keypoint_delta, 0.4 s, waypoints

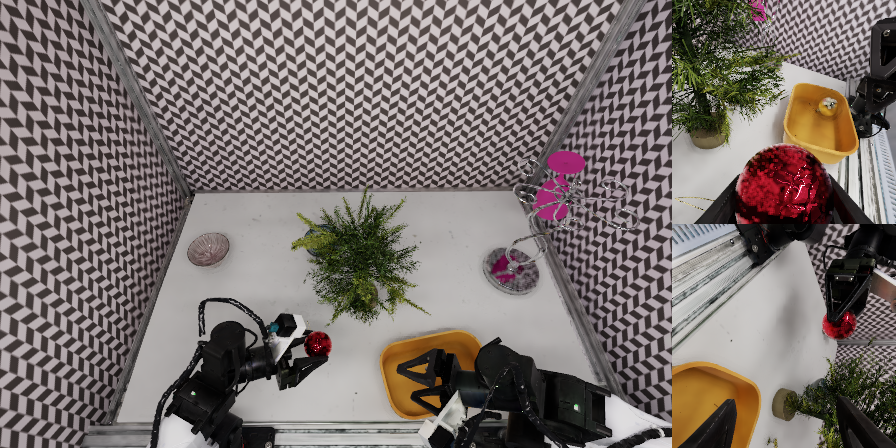R 123 692 173, -84 50 21, -38 -83 41, 71. L -54 703 244, 91 25 32, 37 -18 -91, 54. Camera 881, -2 78 62, 100 2 0

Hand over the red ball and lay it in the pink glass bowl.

R520502503540527500580585568 L429493544473550553451558511
